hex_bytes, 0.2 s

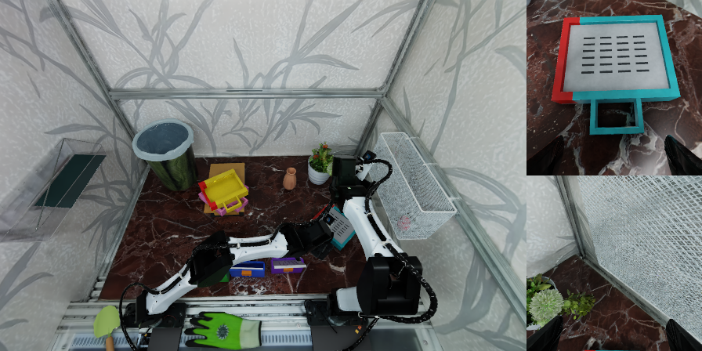R 356 622 507, 68 42 60, 66 -1 -75, 91. L 216 827 366, 51 73 46, 66 0 -75, 90. Camera 893, 0 77 64, 100 0 0

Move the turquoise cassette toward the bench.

8008008008008008000097F97FF8078037FD7FB00C
